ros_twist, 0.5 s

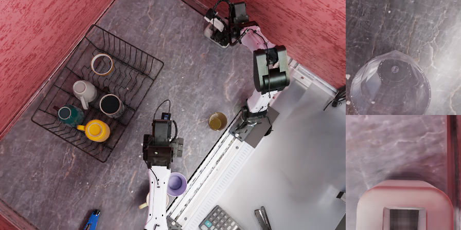R 317 -515 35, 51 0 -86, 1 -100 1, 54. L 209 -9 148, 11 -20 -97, -86 -50 1, 94. Camera 138 38 1352, 9 -12 -99, -80 -60 0

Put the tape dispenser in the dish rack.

right_twist: {linear: {x: 0.041, y: 0.067, z: 0.079}, angular: {x: 0.03, y: 0.01, z: 0.21}}
right_gripper: {position: 0.014}
left_twist: {linear: {x: -0.012, y: -0.007, z: 0.020}, angular: {x: -0.07, y: -0.04, z: -0.12}}
left_gripper: {position: 0.094}
